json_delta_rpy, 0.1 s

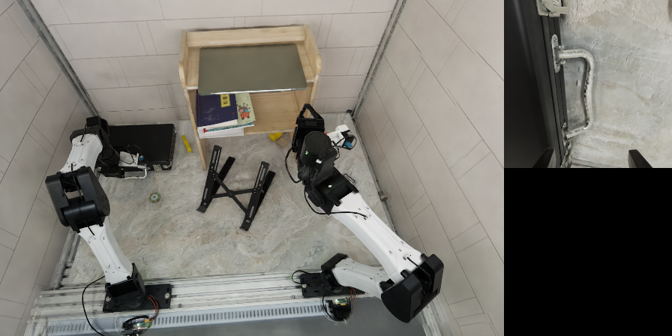R 350 -219 413, 99 -13 3, -3 -2 100, 52. L 431 401 97, 20 0 -98, -98 4 -20, 50. Camera -182 -38 956, 56 -4 -83, -7 -100 0

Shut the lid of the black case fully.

{"left": {"position": {"x": 0.2, "y": 0.0, "z": -0.4}, "grip": 0.54}}
